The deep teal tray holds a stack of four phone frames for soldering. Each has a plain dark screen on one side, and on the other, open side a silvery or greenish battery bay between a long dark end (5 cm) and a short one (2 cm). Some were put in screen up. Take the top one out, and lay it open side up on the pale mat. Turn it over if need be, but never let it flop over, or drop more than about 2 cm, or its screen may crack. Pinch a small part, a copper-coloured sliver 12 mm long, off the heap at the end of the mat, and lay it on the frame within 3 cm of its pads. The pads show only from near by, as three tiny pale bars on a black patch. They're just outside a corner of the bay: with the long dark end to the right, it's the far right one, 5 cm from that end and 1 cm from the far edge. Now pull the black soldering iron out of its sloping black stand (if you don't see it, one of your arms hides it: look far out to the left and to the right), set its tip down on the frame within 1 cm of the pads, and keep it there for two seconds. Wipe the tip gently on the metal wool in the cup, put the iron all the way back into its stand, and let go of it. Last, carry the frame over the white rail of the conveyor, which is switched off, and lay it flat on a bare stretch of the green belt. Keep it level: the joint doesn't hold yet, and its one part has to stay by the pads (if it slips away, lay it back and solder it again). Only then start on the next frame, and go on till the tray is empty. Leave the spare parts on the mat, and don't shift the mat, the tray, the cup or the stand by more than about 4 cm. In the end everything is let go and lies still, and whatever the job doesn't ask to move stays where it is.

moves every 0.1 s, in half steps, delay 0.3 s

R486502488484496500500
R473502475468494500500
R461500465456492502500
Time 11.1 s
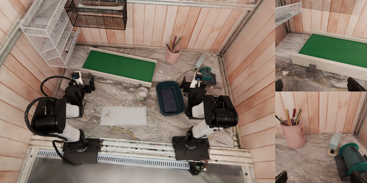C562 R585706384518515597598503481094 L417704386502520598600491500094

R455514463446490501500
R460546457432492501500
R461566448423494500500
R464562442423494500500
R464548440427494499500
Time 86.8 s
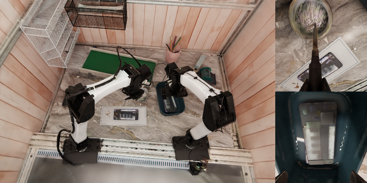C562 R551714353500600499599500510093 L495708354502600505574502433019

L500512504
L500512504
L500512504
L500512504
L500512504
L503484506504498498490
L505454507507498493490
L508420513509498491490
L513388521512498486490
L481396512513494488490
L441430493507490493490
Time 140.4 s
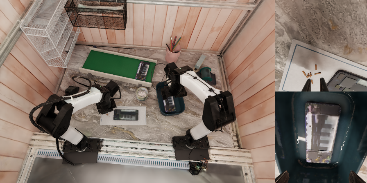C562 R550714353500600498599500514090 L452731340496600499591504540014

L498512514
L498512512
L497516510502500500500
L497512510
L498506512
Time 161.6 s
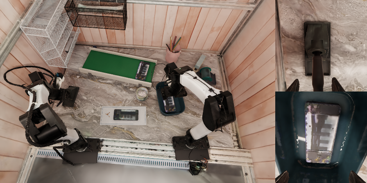C562 R551714353500600498599500514090 L387713361502593537599503489048

L506538501492498497500
L508538503494500497500
L508534501494500497500
L508528499494500497500
L506522499494498497500
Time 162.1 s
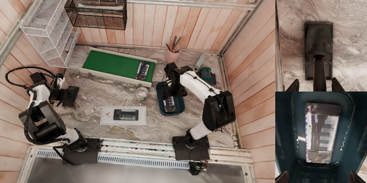C562 R551714353500600498599500514090 L387716362502593537599502489048

L508520497494498497500
L508520497494500499500
L508520497494500499500
L505518495
L501512496
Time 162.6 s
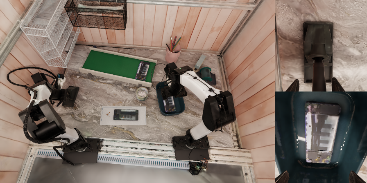C562 R551714353500600498599500514090 L387717362502593537599502489048

L498506496
hold
hold
hold
hold
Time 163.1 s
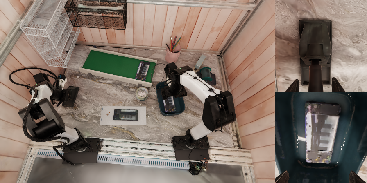C562 R551714353500600498599500514090 L388720362503594535599501489048

hold
L500500500500500500460
L500500500500500500460
L500498500500500500473
L498498500500500500483
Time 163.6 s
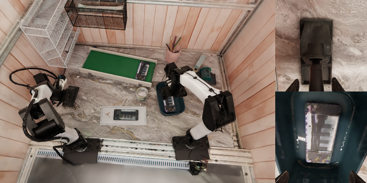C562 R551714353500600498599500514090 L388720362502594535599501490038

L498500500500500500483
L498498500500500500483
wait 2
L499494490494500501490
L499488480488502500490
L498478470488502500490
L499470462488502500490
L500466456492504499490
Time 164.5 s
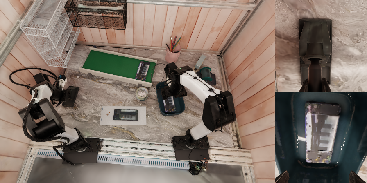C562 R551714353500600498599500514090 L388720361503594534599501490019

L499460448494504499490
L498454438496504499490
L500450434496504499490
L505448429494506497490
L509448424493506495490
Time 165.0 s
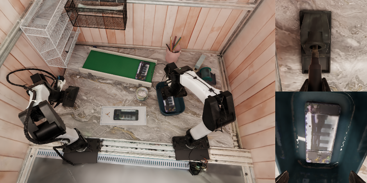C562 R551714353500600498599500514090 L387716357503595530599500489019

L508432420496498497490
L504416421498492498490
L534418453498496498490
L563430486496504497490
L585448503491510493490
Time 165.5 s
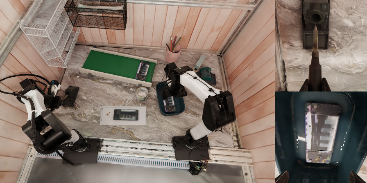C562 R551714353500600498599500514090 L385708343503596527600499492019

L592456507489508493490
L588454507489502495490
L586454507492500497490
L585456501494498499490
L584460495494496499490
